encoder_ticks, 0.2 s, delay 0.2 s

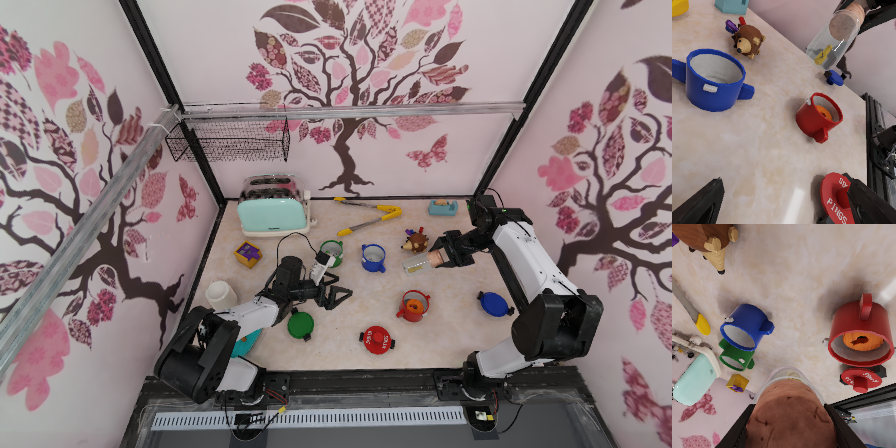R joints -2 88 81 -74 -30 70, 299 -233 195, 17 49 -86, -91 -25 -32, 47. L joints -26 80 27 24 45 -9, 250 54 125, 26 -90 -35, -79 -40 46, 85. Camera -139 68 879, 65 0 -76, -2 -100 -1
2026,3054,2973,1211,1712,2848,47,1751,2955,2350,2321,2561,1945,85

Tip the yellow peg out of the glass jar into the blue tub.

2090,2965,2720,1305,1483,3115,1,1660,3204,2386,2779,2715,1835,86
